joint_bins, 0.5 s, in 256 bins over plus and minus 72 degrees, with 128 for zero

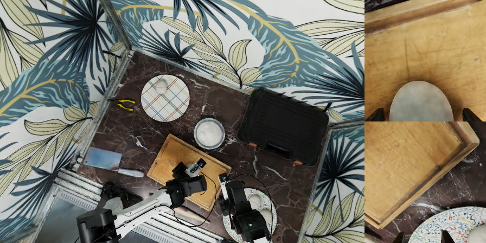R joints 39 91 71 -64 1 -5, 231 -115 111, 5 6 -100, 70 -72 -1, 33. L joints -49 95 54 -31 -10 -28, 248 65 41, 32 -12 -94, -34 -94 0, 79. Camera 331 141 909, 14 6 -99, 42 -91 0

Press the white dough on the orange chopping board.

128 128 128 128 128 128 6 128 128 128 128 128 128 224
